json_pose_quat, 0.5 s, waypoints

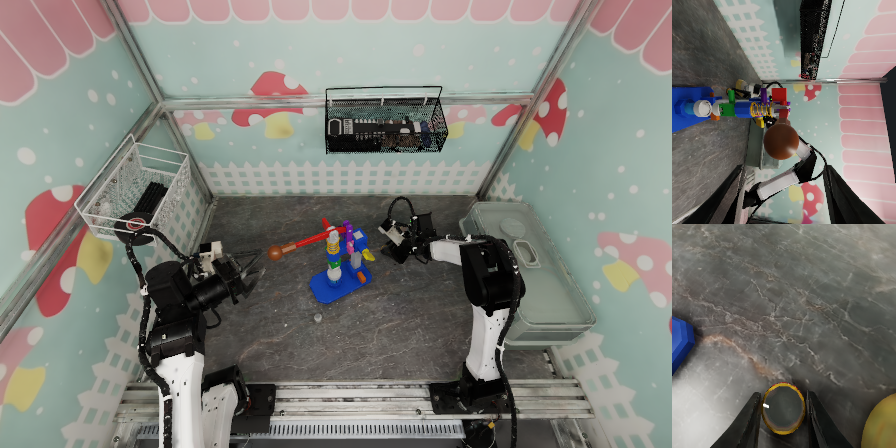R 468 -141 21, 43 56 -71, 79 -61 0, 34. L 229 221 315, 67 -73 -12, 5 -12 99, 59. Camera -115 47 883, 63 -1 -78, -1 -100 0
{"right": {"position": [0.468, -0.141, 0.021], "rotation": [0.167, -0.830, -0.406, -0.343], "gripper": 0.034}, "left": {"position": [0.229, 0.221, 0.315], "rotation": [0.610, 0.705, 0.255, 0.256], "gripper": 0.059}}

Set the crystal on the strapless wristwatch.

{"right": {"position": [0.487, -0.172, 0.066], "rotation": [0.125, -0.875, -0.311, -0.350], "gripper": 0.031}, "left": {"position": [0.229, 0.221, 0.314], "rotation": [0.610, 0.705, 0.255, 0.255], "gripper": 0.060}}
